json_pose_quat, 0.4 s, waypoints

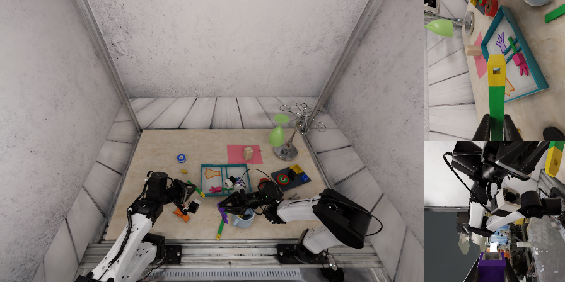R 120 36 223, -24 97 10, -4 9 -99, 23. L 226 157 163, 51 -70 -49, -47 25 -85, 12. Camera -144 76 886, 67 0 -74, 0 -100 0
{"right": {"position": [0.120, 0.036, 0.223], "rotation": [0.735, -0.667, -0.076, 0.097], "gripper": 0.023}, "left": {"position": [0.226, 0.157, 0.163], "rotation": [0.100, -0.360, 0.784, -0.495], "gripper": 0.012}}

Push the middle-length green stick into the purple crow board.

{"right": {"gripper": 0.000}, "left": {"position": [0.210, 0.114, 0.212], "rotation": [0.137, -0.227, 0.745, -0.612], "gripper": 0.000}}
